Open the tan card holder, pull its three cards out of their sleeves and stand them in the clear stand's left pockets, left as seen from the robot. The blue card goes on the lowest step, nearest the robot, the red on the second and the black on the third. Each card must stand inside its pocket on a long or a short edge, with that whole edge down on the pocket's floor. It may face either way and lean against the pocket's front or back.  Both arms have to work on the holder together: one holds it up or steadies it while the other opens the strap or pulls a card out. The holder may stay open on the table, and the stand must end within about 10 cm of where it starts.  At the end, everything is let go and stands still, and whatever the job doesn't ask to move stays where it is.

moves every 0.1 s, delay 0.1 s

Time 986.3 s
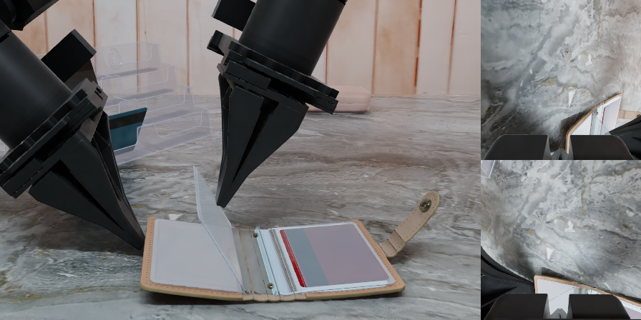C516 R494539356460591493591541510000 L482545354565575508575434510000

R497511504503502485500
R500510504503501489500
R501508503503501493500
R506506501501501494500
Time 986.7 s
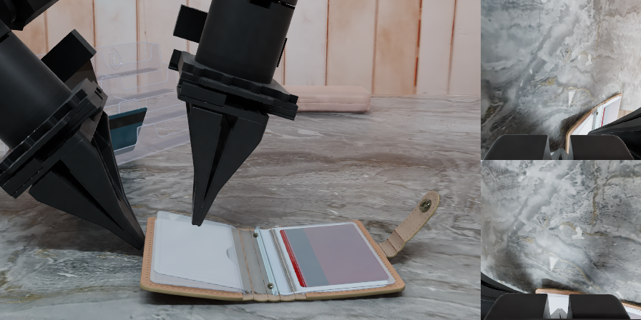C516 R490542356472596495595529510000 L482545354565575508575434510000

R510504499500501494500
R514496500501501490514 L500500499499501500500
R517488501502500486508
R518487503503499488508 L496496495499502498500
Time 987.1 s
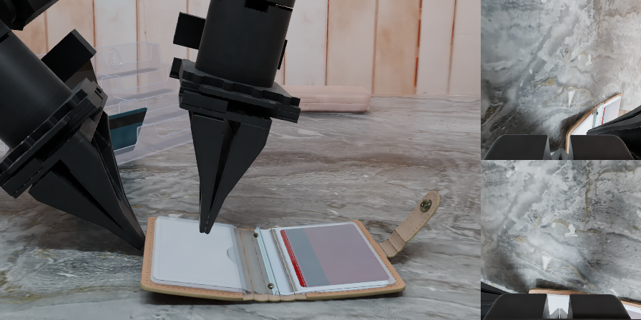C516 R492542356477597494597523510006 L482545354565575508575434509000

R519490502503499491500 L491493491498502498500
R534495498502499491508 L486486487499502495514
R546493496502498490500 L482480484499502492506
R556491494503498490506 L486472485501501487508
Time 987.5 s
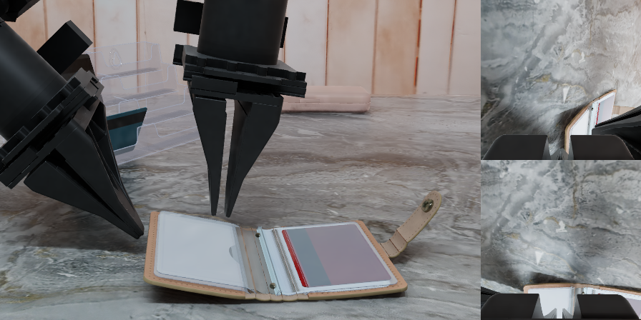C516 R496540355486599495598515511008 L481541353568573508572431509006

R560489497505498491500 L493466487502501482500
R556494499505498493500 L504468490503502478512
R551499500505498494500 L511470495505501475505
R539506500504498496500 L511485495502501481506
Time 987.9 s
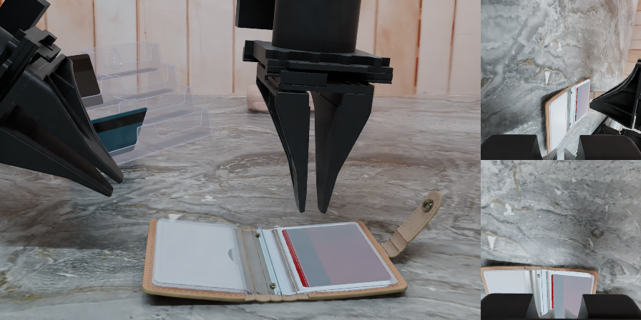C516 R511538353494600496599507510011 L479532350580560509560420506010

R529509501503498497500 L507497494499500487500
R517509503504498499500 L504499497499500492500
R510507505504499500500 L501502497499500496500
R507504505504499501500 L499503496
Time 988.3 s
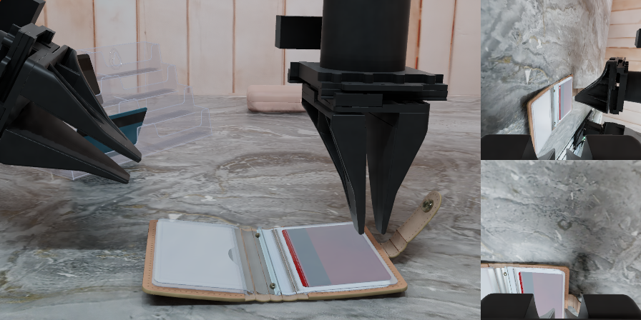C516 R519541351498600495599503510011 L482530350587549510549413505013

R507501505504499501500 L498504496
R507500505503499500500 L497505495
R506499504503499500500 L497506495
R506499504503499500500 L497505495
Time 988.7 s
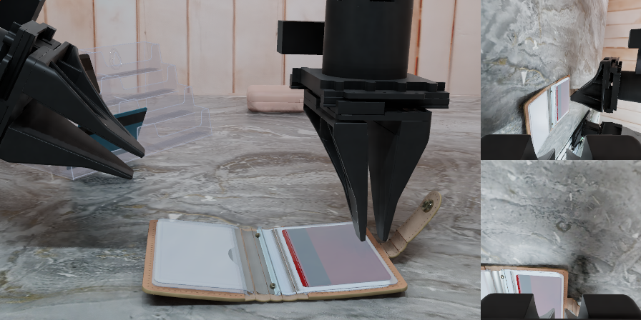C516 R519542352498600495599503510011 L482530350587548510547412505013

R506499504503499500500 L498504497
R506499503 L499502499
R504498502
R501498502
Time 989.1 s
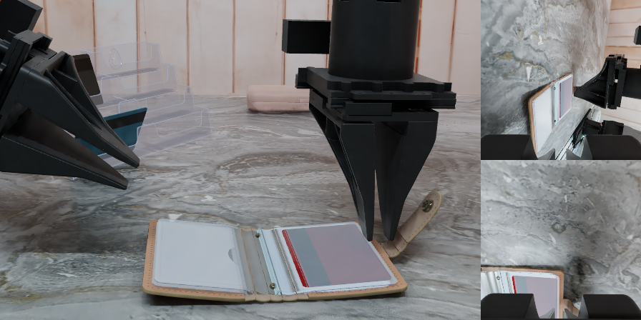C516 R521542352498600497599502511011 L482531349587548509548412506013

hold
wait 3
R501502500500500498500
R503503501501500496500
R501505501501500496500
